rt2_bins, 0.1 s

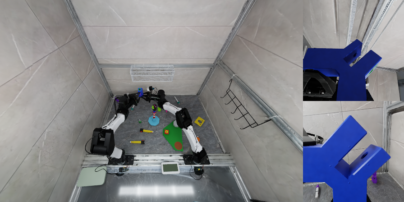R 494 150 265, 11 99 11, 99 -10 -11, 28. L 452 167 319, 81 -59 -3, 13 13 98, 28. Camera -122 65 910, 65 -1 -76, -1 -100 0

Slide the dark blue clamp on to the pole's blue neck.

0 128 128 128 128 128 128 255 129 128 128 128 129 128 255
